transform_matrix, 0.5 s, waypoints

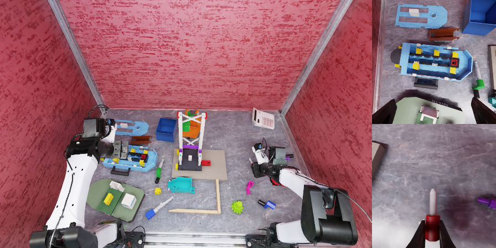R 326 -300 50, 54 16 -82, 26 -96 -1, 17. L 298 334 229, 53 0 -85, 1 -100 0, 97. Camera -122 37 898, 65 1 -76, 2 -100 1
right matrix: 0.796 0.264 0.544 0.326 0.213 -0.964 0.157 -0.300 0.566 -0.009 -0.824 0.050; gripper: 0.017
left matrix: 0.846 0.006 0.533 0.298 0.004 -1.000 0.004 0.334 0.533 -0.001 -0.846 0.229; gripper: 0.097

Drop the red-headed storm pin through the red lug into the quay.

right matrix: 0.937 -0.044 0.345 0.327 -0.116 -0.975 0.192 -0.250 0.328 -0.220 -0.919 0.076; gripper: 0.000
left matrix: 0.847 0.005 0.532 0.298 0.004 -1.000 0.003 0.334 0.532 -0.001 -0.847 0.229
